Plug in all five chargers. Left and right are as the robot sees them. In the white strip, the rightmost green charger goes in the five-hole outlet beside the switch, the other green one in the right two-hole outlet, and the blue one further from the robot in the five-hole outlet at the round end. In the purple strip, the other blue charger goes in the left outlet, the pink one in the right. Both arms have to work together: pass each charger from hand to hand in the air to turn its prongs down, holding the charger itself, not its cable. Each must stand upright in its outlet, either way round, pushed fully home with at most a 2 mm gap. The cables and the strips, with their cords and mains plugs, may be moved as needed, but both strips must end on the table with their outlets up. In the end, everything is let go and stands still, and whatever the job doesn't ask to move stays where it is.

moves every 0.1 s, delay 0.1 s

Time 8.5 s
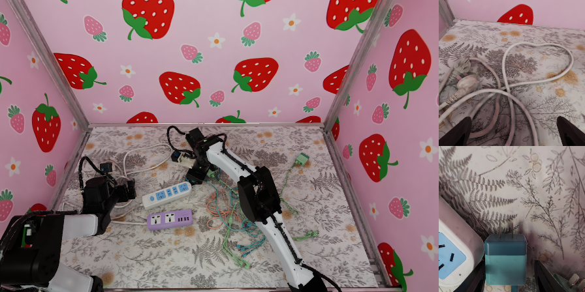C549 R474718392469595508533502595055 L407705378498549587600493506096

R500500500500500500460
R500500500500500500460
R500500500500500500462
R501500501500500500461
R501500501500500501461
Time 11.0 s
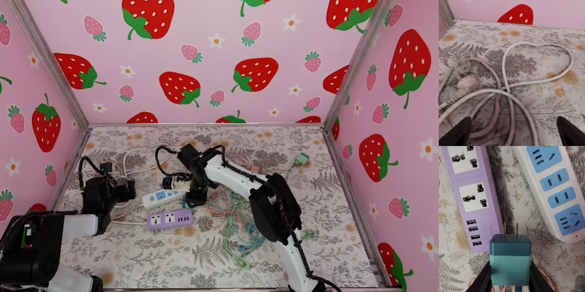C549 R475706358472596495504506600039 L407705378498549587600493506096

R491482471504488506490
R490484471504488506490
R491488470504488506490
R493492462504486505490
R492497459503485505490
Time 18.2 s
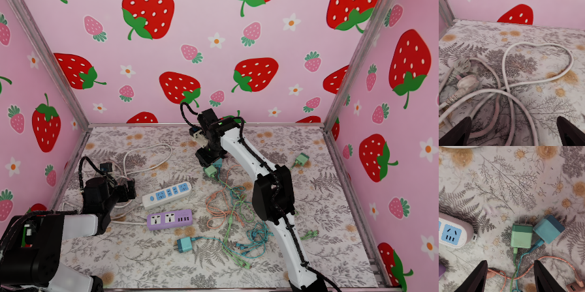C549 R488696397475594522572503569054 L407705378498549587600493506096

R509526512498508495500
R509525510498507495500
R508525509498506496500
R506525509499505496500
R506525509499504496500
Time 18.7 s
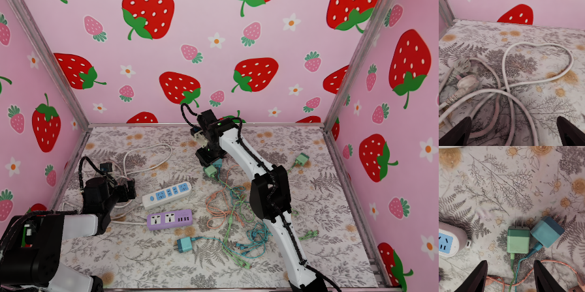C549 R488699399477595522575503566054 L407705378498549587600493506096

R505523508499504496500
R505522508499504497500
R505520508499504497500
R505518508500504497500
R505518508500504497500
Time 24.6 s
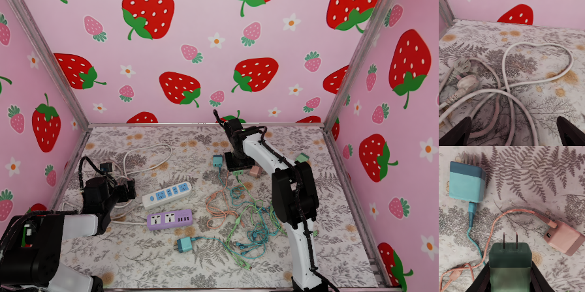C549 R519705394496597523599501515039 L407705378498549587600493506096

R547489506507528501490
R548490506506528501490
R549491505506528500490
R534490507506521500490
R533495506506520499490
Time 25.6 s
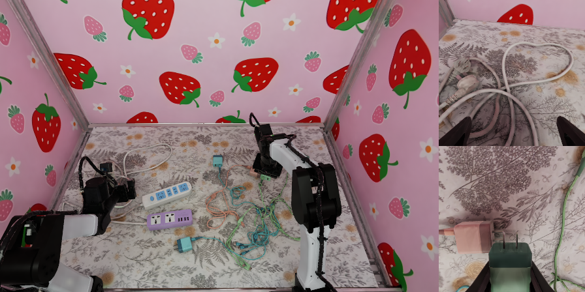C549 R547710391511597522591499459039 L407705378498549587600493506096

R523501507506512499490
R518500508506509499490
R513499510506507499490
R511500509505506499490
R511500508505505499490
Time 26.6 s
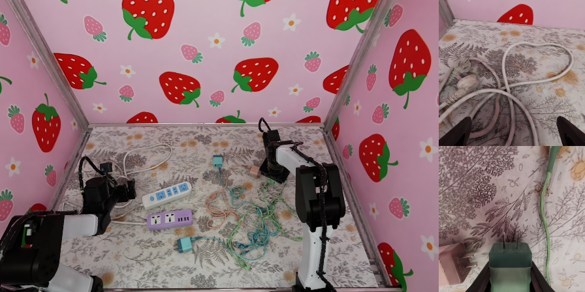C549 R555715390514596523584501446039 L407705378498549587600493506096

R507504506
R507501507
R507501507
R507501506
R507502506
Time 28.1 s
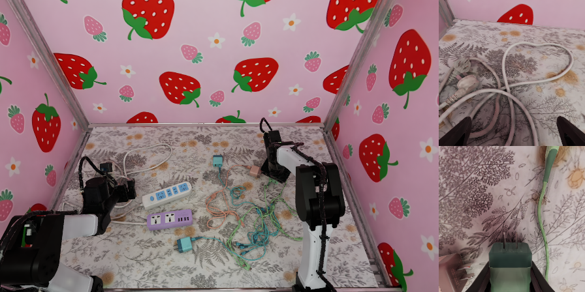C549 R557717392516596524583500444039 L407705378498549587600493506096

hold
R500500499500500500516
R500500499500500500516
R500500499500500500515
hold
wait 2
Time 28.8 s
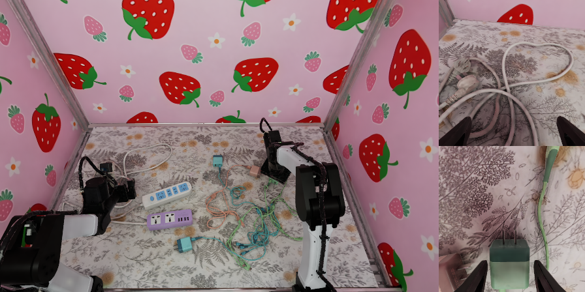C549 R557717392516596524583500445054 L407705378498549587600493506096

R500498499
R500495499
R500484499
R500473500500499500500
R498466501499494500500
R496464500498490500500
R494469497497483500500
R492475496495479500500
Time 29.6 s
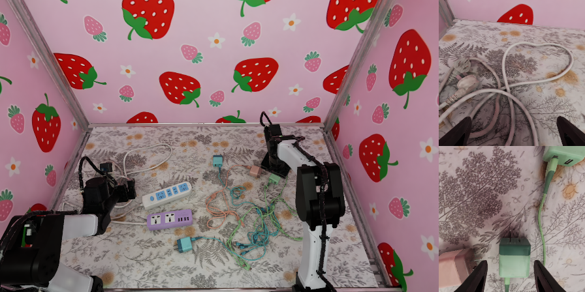C549 R556710394516595525586499449054 L407705378498549587600493506096

R490480496494475500500
R488482497494473500500
R488485498494472500500
R488488497493472501500
R488490497492472501500
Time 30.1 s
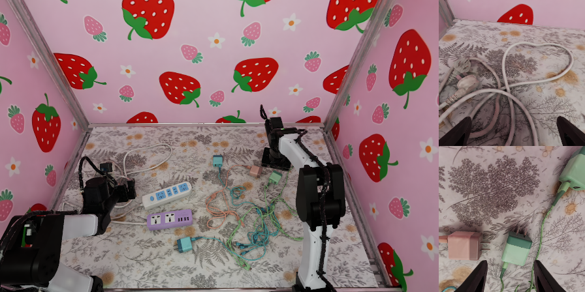C549 R554703396511596525597495475054 L407705378498549587600493506096

R487493497491471500500
R486497496490471500500
R487499494490471500500
R487498494490471500500
R487497494490471501500
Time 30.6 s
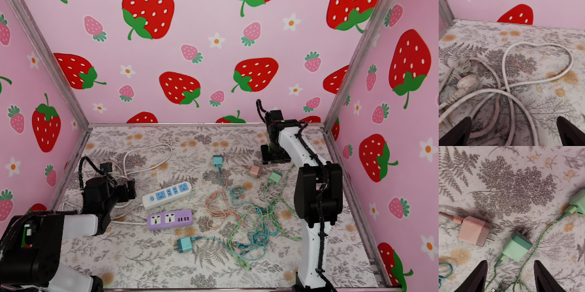C549 R552699398507597522599491508054 L407705378498549587600493506096

R486498495490471501500
R485500494490471501500
R485502492489471500500
R484504492489471500500
R484504492489471501500
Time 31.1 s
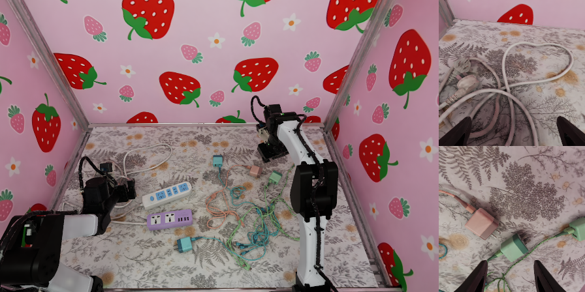C549 R549696400503598517591490540054 L407705378498549587600493506096

R484505491489471501500
R484505491489471501500
R484505490489471501500
R483505490488471501500
R484505489488471501500
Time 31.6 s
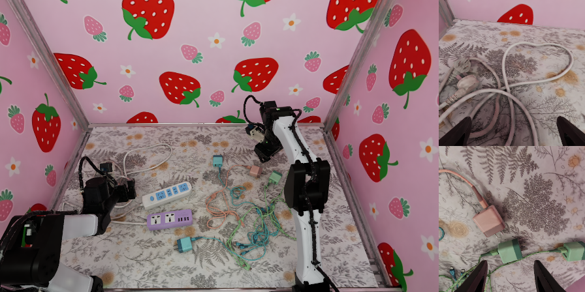C549 R546696402502599511572491568054 L407705378498549587600493506096

R485506489488471501500
R485507486487472501500
R487511485488477501500
R489515483489483502500
R491516482489488502500
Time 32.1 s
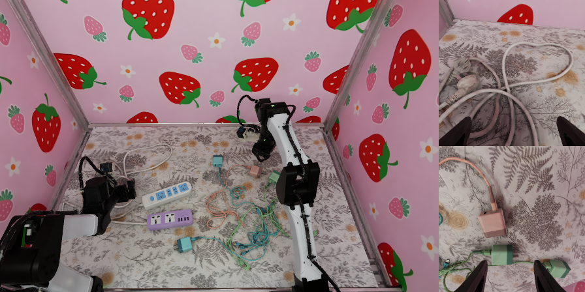C549 R542697404502600507548493587054 L407705378498549587600493506096

R491515486491492503500
R491513489493494503500
R491515490494496503500
R491517490494497503500
R491513492495498504500
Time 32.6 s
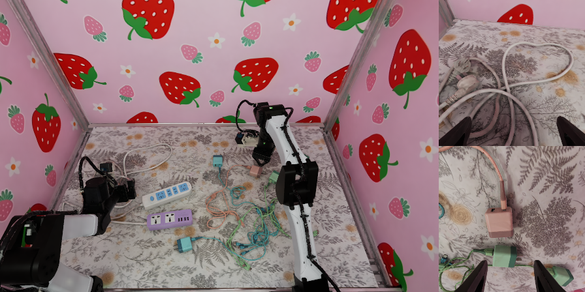C549 R542702402504600501541498591054 L407705378498549587600493506096

R491505494498499504500
R491501495498499504500
R491500493498499504500
R491495495499499504500
R491495494499499504500
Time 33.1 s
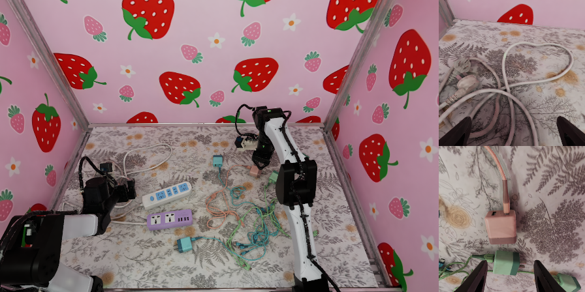C549 R542705402504600499540499592054 L407705378498549587600493506096

R492495494498499504500
R494494495499500503500
R497493496
R500494497
R501495497
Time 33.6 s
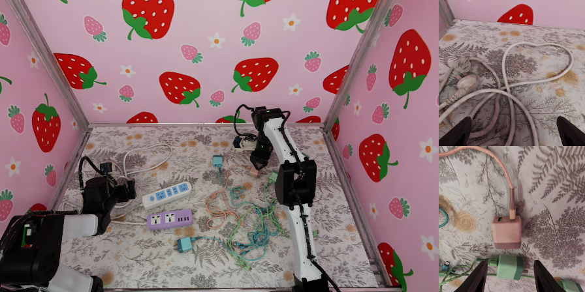C549 R540705401500600498540501592054 L407705378498549587600493506096

R501499497
R502503498
R501503499
R501503499
R501503500
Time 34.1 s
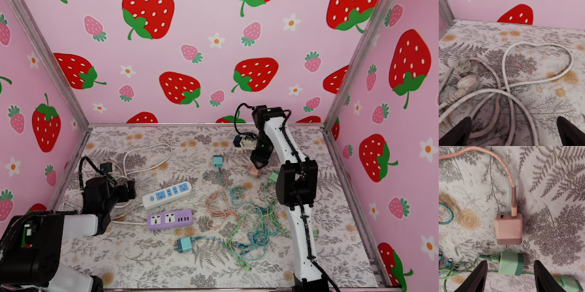C549 R540703400500600498540502592054 L407705378498549587600493506096

R501503501
R501503501
R501503500
R501503501
R501503501
R501502501
R501502501
R501502501
R501502501
R501502501
R501507501
R500513500500499499500
R500522500500498499500
R500525501
R499518506504497500500
R498510509506497501500
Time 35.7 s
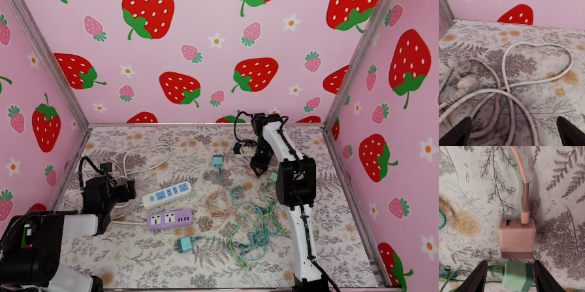C549 R540713397501600492540507592054 L407705378498549587600493506096

R498503511507497501500
R498501509506498501500
R499500508506498501500
R499500506505498501500
R499500505504498500500
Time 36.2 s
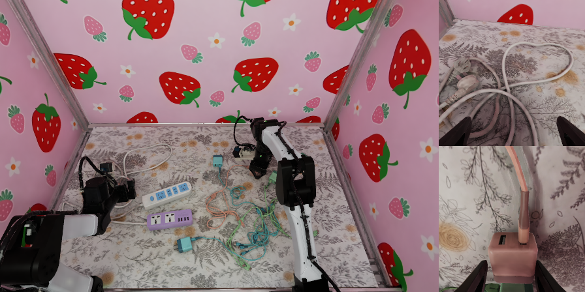C549 R540718398501600494539506592054 L407705378498549587600493506096

R499498506505498500500
R499497506505498501500
R499496504504498500500
R499493504504498500500
R499493504504498500500
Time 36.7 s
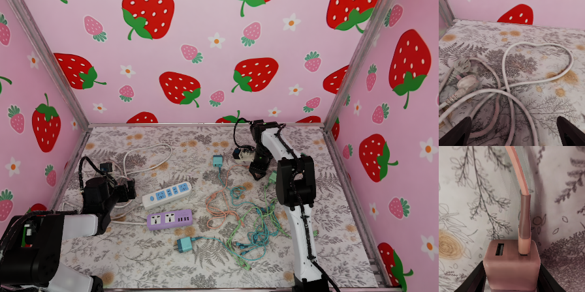C549 R540721399501600494539505592054 L407705378498549587600493506096

R499493504504498500500
R499493504504498500500
R499493504503498500500
R499493504503498500500
R499494502
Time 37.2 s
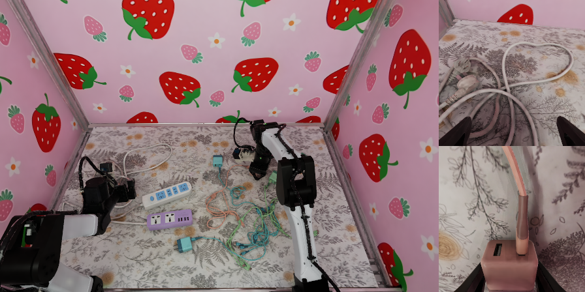C549 R540721399501600496538503592054 L407705378498549587600493506096

R499494501
R499496500
hold
R500502499
R500502499
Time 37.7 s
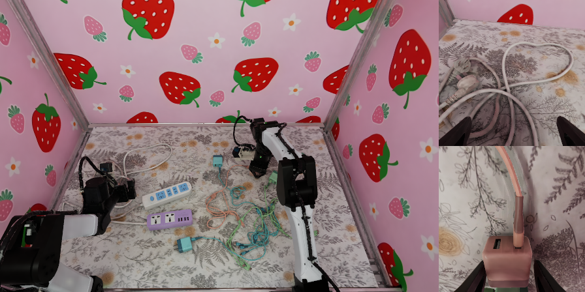C549 R540718400501600499537501593054 L407705378498549587600493506096

R500502499
R500502499
R500502499
R500502499
R500502499
hold
R500502499
hold
R500502499
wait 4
R500501500499500500460
R500501500499500500460
R500502500499500500461
R500504499499500500461
R500504499499500500461
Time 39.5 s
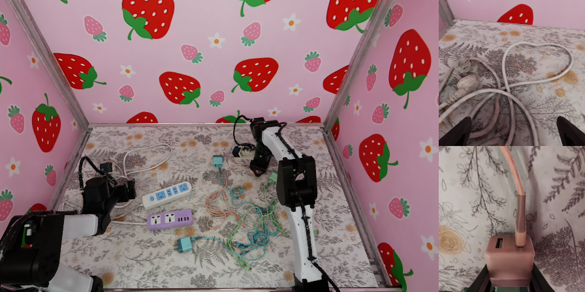C549 R540718400501600498537501593039 L407705378498549587600493506096

R500502500
hold
hold
hold
R500496500
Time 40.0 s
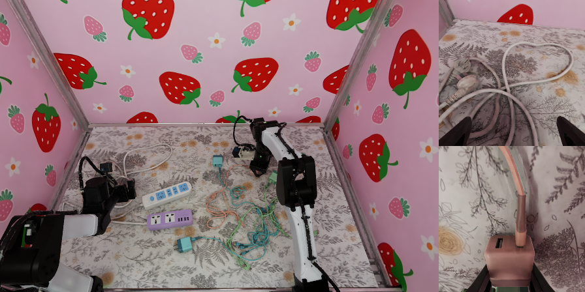C549 R540718400501600498537502593039 L407705378498549587600493506096

R500490500
R499476499500501501490
R499464498500502501490
R494457492500507501490
R490458484499512500490
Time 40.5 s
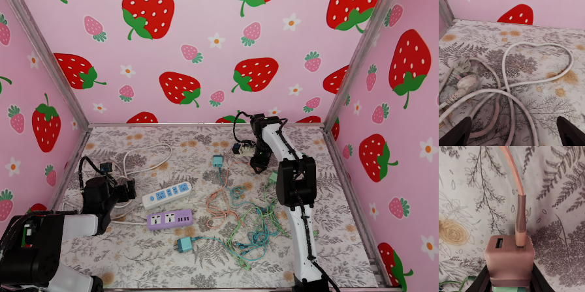C549 R540712401501600499537501593039 L407705378498549587600493506096

R483463474498519500490
R479459470499524500490
R477452471502527501490
R479449471504529501490
R480457471503531501490
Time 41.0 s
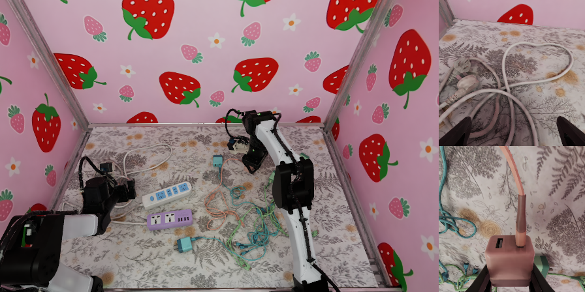C549 R532703393501600495556503583039 L407705378498549587600493506096

R480466471502532501490
R480477472502532501490
R479484472502532501490
R479486473504532502490
R477486478506532502490
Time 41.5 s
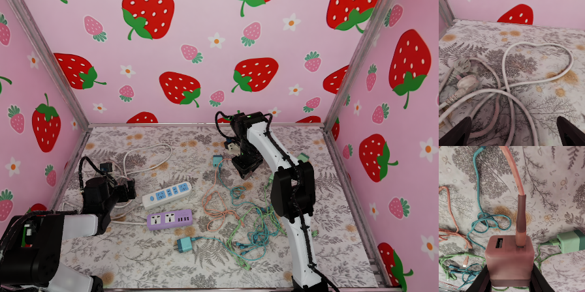C549 R524697381503600492580502560039 L407705378498549587600493506096

R476486481507532503490
R475486483508532503490
R475488482508532503490
R475488481507532503490
R475488481507532503490
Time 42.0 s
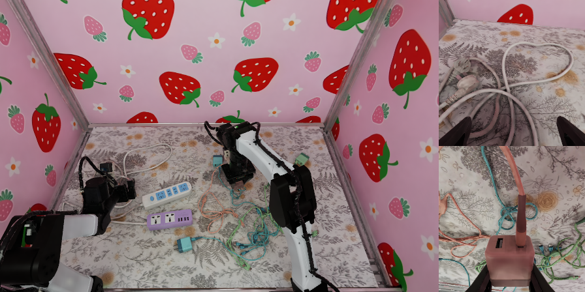C549 R515697370503600492595499530039 L407705378498549587600493506096

R476488482507532503490
R476489481507533503490
R476489481507533503490
R476489481507533504490
R476489481507532504490
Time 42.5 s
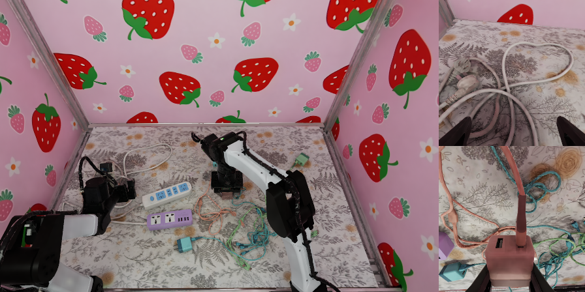C549 R506698360503600493600496497039 L407705378498549587600493506096

R477491481507532504490
R477492481506532503490
R477499480506533503490
R477505480506533503490
R477513480506533503490
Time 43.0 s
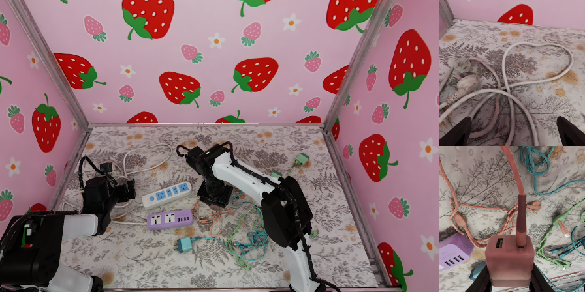C549 R497701349503600494593495463039 L407705378498549587600493506096

R476516482506532504490
R481508491507524505490
R482508493506522505490
R483508495506520505490
R484511493505518505490
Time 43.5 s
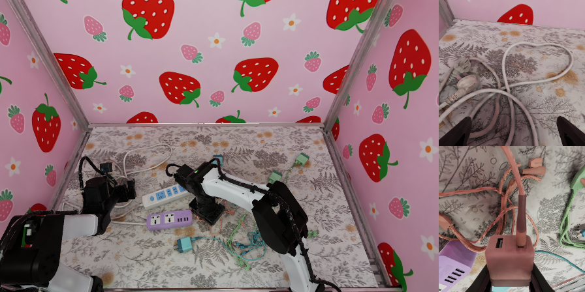C549 R491709341503600495578495438039 L407705378498549587600493506096

R487507495504514504490
R489507498504511504490
R491507501504508504490
R494510500503507503490
R495510499502505502490
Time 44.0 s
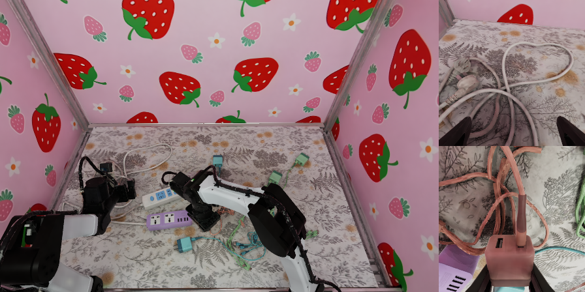C549 R487713339501600497569498427039 L407705378498549587600493506096

R494510500502504502490
R495508500502503502490
R497508500502502502490
R498508500502502502490
R498508501
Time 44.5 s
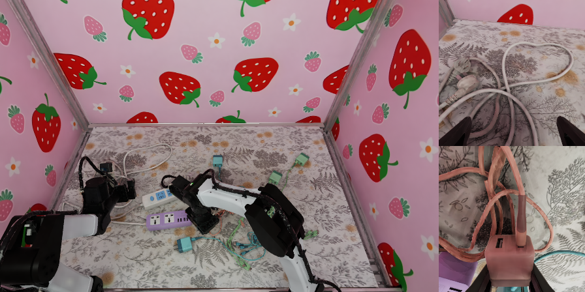C549 R486716338500600498566498425039 L407705378498549587600493506096

R498506501
R498504501
R498504501
R498504501
R499504501
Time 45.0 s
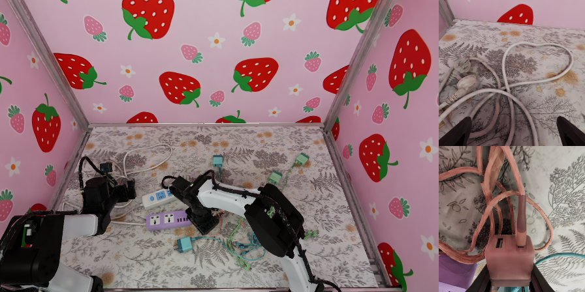C549 R486717338500600498565499424039 L407705378498549587600493506096

R499504501
R499503500
R500502499
hold
hold
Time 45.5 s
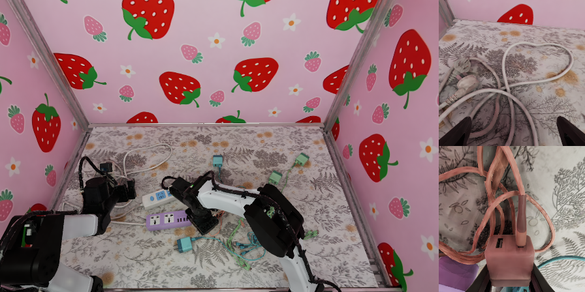C549 R486717339499600500565501424039 L407705378498549587600493506096

hold
R501496496
R501491493
R503485480500499500490
R505478467500498500490
R506480458499497500490
R506482461
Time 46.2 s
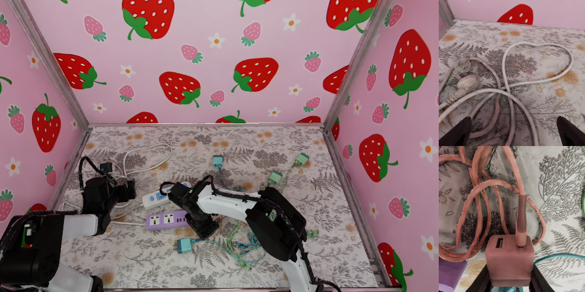C549 R486717332501600500567499426039 L407705378498549587600493506096

R506485469500499502490
R505488478
R501491485502500503490
R499493490502500504490
R498494492503500504490
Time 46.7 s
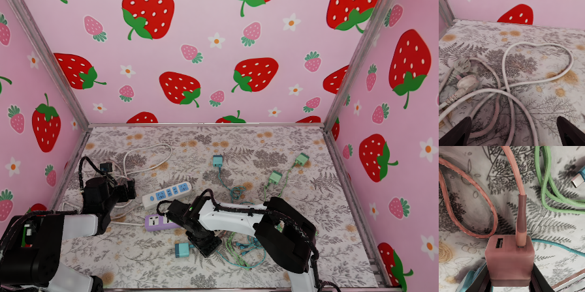C549 R489716320503600497569496428039 L407705378498549587600493506096

R498493495503501504490
R498494494502500503490
R498495496502500503490
R499497496
R499499495
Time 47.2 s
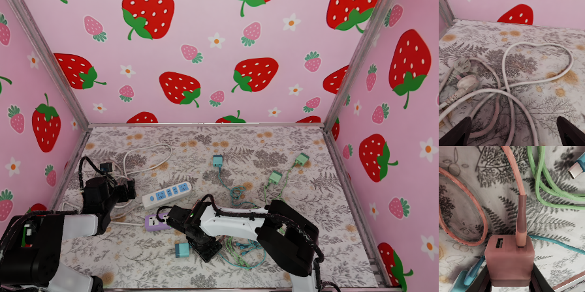C549 R489717318501600500569499427039 L407705378498549587600493506096

R499500494
R499500494
R499499494
R499499494
R499499495
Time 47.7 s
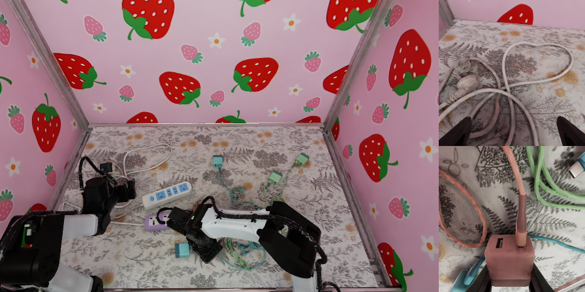C549 R489717318500600502568501427039 L407705378498549587600493506096

R499499495
R499499495
R500499495
R500499495
R500499495498499501516
R500499495498499501516
R500499495498499501515
R501498498
R501497500
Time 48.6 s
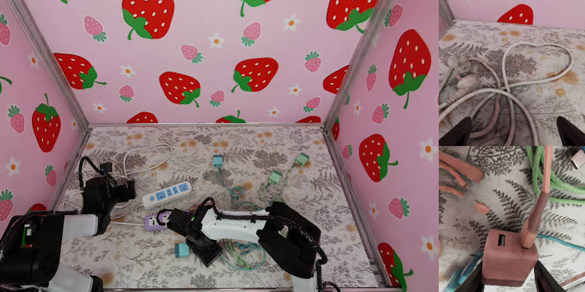C549 R489718316499600500569500427054 L407705378498549587600493506095

R501497500
R501494500
R501490500
R501479503
R502468505501499500500
R502462519503495500500
R504462531505492499500
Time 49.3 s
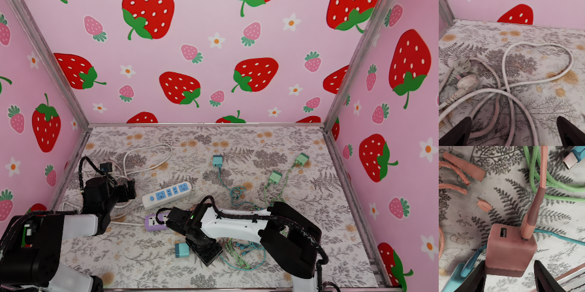C549 R488714316499600499570500428054 L407705378498549587600493506095

R506472531505493498500
R510481536506491496500
R512488539506489494500
R511490547507487494500
R509494538506490494500
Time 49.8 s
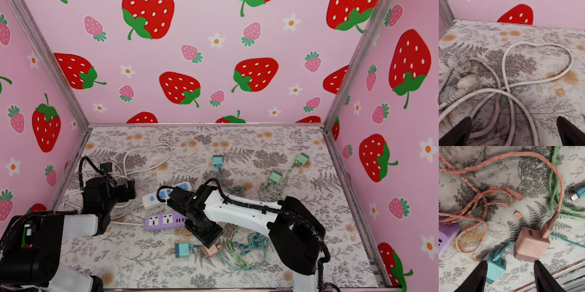C549 R488705328498600504576504435054 L407705378498549587600493506095

R509495538507489494500
R509494539507488494500
R508493547508487494500
R508494539507490495500
R509494540507490494500
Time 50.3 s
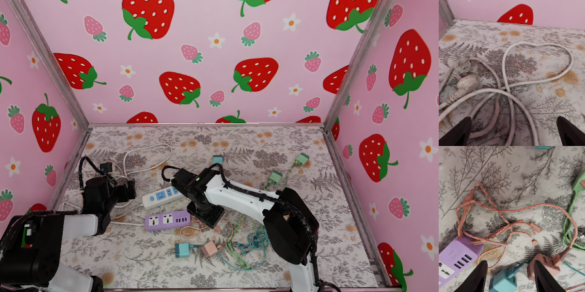C549 R490704343500599510583506444054 L407705378498549587600493506095

R508493541507488494500
R506492549508487495500
R507494539507490495500
R509495540507490495500
R508495542508489494500
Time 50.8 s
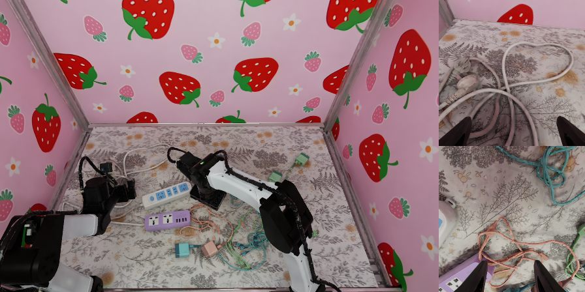C549 R492702357501599517589507455054 L407705378498549587600493506095

R506494550509487495500
R506495540508490495500
R508496542508490495500
R506497545509489495500
R505497554510487496500
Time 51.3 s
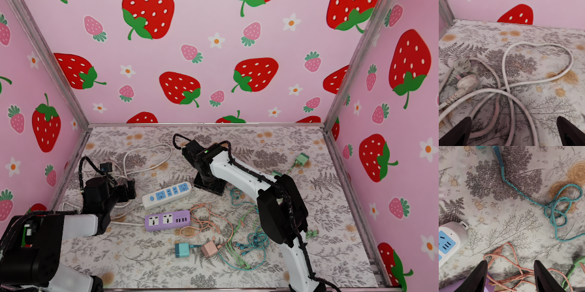C549 R493701370502597523594506467054 L407705378498549587600493506095

R505498543508490496500
R506498545509490496500
R504497547510489496500
R504497555511487496500
R502498544509490497500
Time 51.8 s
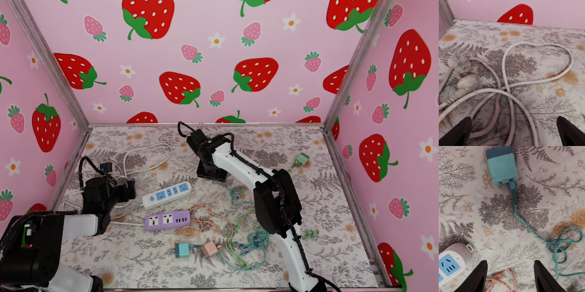C549 R495701384502596529598504480054 L407705378498549587600493506095

R506498546509490497500
R505498546510490497500
R503498549511489497500
R504498543509491497500
R504501538508493497500
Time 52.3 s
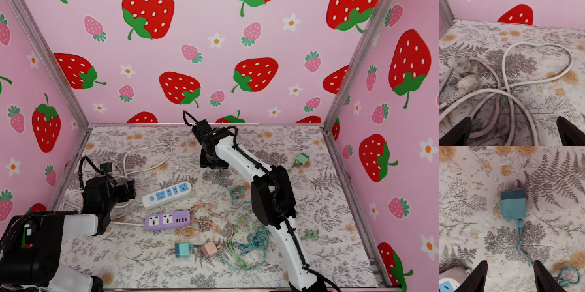C549 R496702398500593535600503493054 L407705378498549587600493506095

R503502533507494498500
R503504529507495498500
R502504527506496499500
R502503525506497499500
R501501524506498500500
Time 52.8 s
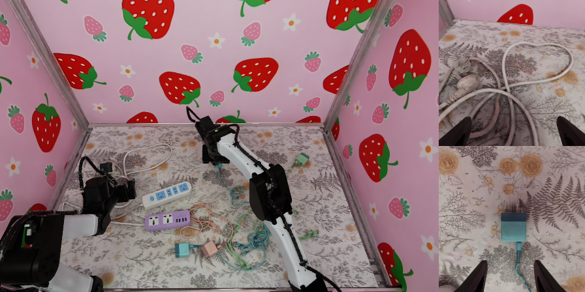C549 R497704405499592538600501501054 L407705378498549587600493506095

R501502521506499500500
R501503520506500501500
R500504519505501501500
R501504518505501501500
R501503516505501501500
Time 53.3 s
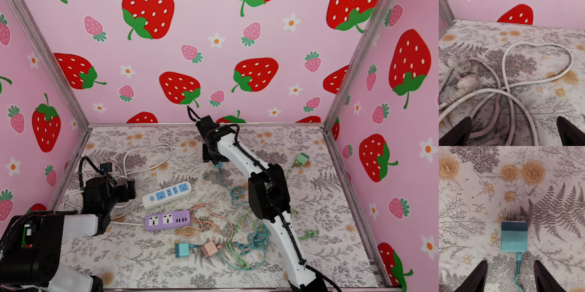C549 R497706408499592539600500503054 L407705378498549587600493506095

R502500514505501501500
R502499514504501501500
R502500512504501500500
R502500512503501500500
R502499511503501500500
